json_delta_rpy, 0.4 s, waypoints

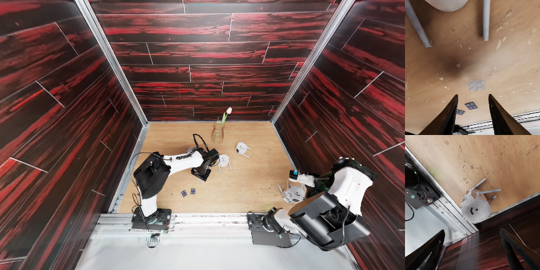R 128 -469 160, 0 0 -100, 86 -51 0, 93. L 214 57 44, -3 5 -100, -43 -90 -3, 52. Camera -58 26 795, 63 4 -78, 5 -100 -1

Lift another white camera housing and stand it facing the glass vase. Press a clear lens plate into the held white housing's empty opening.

{"right": {"rotation": {"roll": 0.0, "pitch": -0.1, "yaw": 0.0}, "grip": 1.00}, "left": {"position": {"x": 0.0, "y": -4.2, "z": -12.5}, "rotation": {"roll": -2.2, "pitch": -1.6, "yaw": 9.8}, "grip": 0.55}}
